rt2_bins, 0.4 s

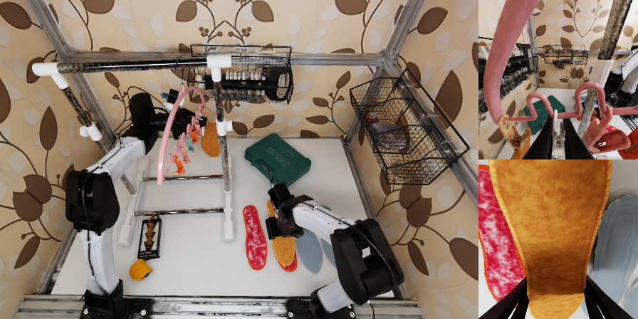R 250 -206 36, 16 3 -99, 17 -99 0, 69. L 482 62 345, 4 -100 0, -100 -4 2, 14. Camera -120 -65 887, 64 1 -77, 1 -100 0

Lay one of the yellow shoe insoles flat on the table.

0 128 128 125 128 129 127 75 128 128 128 128 128 128 236
